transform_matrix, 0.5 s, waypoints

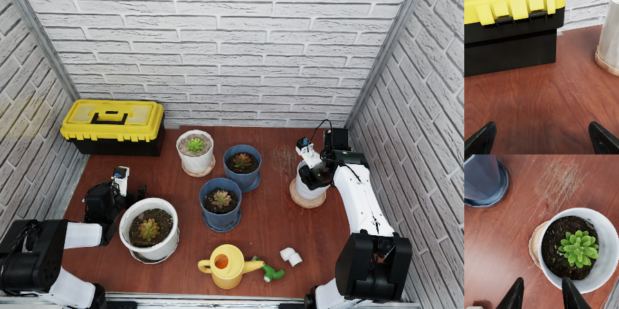R 370 -315 175, 43 10 -90, 45 -88 12, 41. L 390 294 79, 91 -8 -41, -14 -98 -11, 95. Camera -108 -61 896, 62 0 -79, 1 -100 1
right matrix: 0.780 0.455 0.430 0.370 0.459 -0.883 0.101 -0.315 0.425 0.119 -0.897 0.175; gripper: 0.041
left matrix: 0.391 -0.137 0.910 0.390 -0.156 -0.984 -0.081 0.294 0.907 -0.110 -0.406 0.079; gripper: 0.095

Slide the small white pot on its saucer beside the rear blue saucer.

right matrix: 0.797 0.511 0.322 0.379 0.504 -0.856 0.113 -0.317 0.333 0.073 -0.940 0.177; gripper: 0.034
